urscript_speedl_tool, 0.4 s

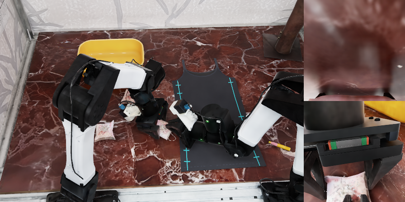R 63 845 551, -78 41 47, 51 0 86, 13. L 26 869 557, 35 93 -14, 35 1 94, 63. Camera 883, 0 79 61, 100 0 0

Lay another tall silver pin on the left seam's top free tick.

speedl(in_tool([0.004, 0.000, 0.027, 0.00, 0.00, 0.00]), a=5) # right
rq_move(222) # right
speedl(in_tool([0.000, 0.000, 0.000, 0.00, 0.00, 0.00]), a=5) # left
rq_move(140) # left
